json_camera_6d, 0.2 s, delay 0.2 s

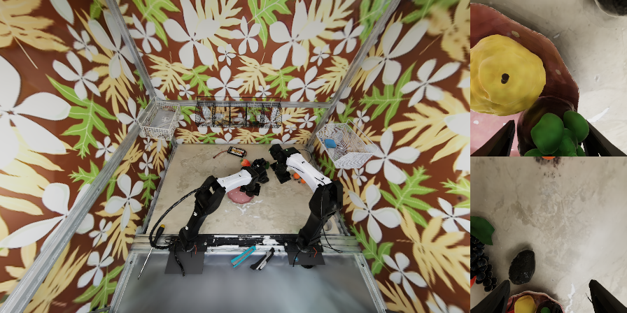R 269 120 860, 15 52 84, 36 76 -54, 84. L 96 230 902, 7 59 81, 96 19 -22, 66. Camera 885, 0 -63 -77
{"right": {"position": [0.269, 0.120, 0.860], "rotation": [0.921, -0.384, 0.070, 0.359, 0.764, -0.536], "gripper": 0.084}, "left": {"position": [0.096, 0.230, 0.902], "rotation": [0.281, -0.788, 0.548, 0.957, 0.191, -0.217], "gripper": 0.066}}

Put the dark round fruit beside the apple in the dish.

{"right": {"position": [0.266, 0.118, 0.861], "rotation": [0.921, -0.383, 0.070, 0.359, 0.766, -0.534], "gripper": 0.085}, "left": {"position": [0.065, 0.195, 0.859], "rotation": [0.281, -0.806, 0.522, 0.956, 0.185, -0.229], "gripper": 0.066}}
